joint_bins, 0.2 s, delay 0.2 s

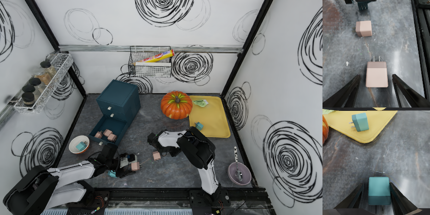R joints 47 115 66 -56 43 116, 280 -176 25, 36 -60 -71, -88 -48 -4, 56. L joints -30 70 13 2 33 36, 157 101 25, 13 -72 -68, -98 -19 1, 68. Camera -122 -52 887, 64 -1 -77, -1 -100 1

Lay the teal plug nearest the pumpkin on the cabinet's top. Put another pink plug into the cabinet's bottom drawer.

128 121 126 128 128 128 0 128 128 128 128 127 129 24
